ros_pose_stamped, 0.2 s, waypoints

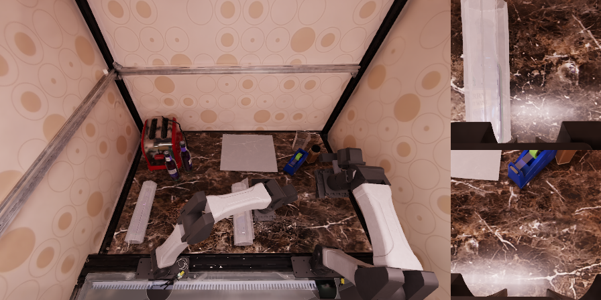R 204 -322 199, 41 1 -91, 3 -100 0, 50. L 153 -84 89, 26 5 -97, 3 -100 -4, 23. Camera -125 62 876, 64 -1 -77, -1 -100 0
right_pose: {position: {x: 0.2040, y: -0.3221, z: 0.1988}, orientation: {x: -0.978, y: -0.013, z: -0.209, w: 0.000}}
right_gripper: {position: 0.0501}
left_pose: {position: {x: 0.1527, y: -0.0836, z: 0.0889}, orientation: {x: -0.991, y: -0.010, z: -0.129, w: 0.024}}
left_gripper: {position: 0.0235}

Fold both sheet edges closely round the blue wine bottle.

right_pose: {position: {x: 0.2042, y: -0.3220, z: 0.1987}, orientation: {x: -0.978, y: -0.013, z: -0.209, w: 0.000}}
right_gripper: {position: 0.0498}
left_pose: {position: {x: 0.1487, y: -0.0931, z: 0.1126}, orientation: {x: -0.992, y: -0.019, z: -0.128, w: -0.010}}
left_gripper: {position: 0.0236}
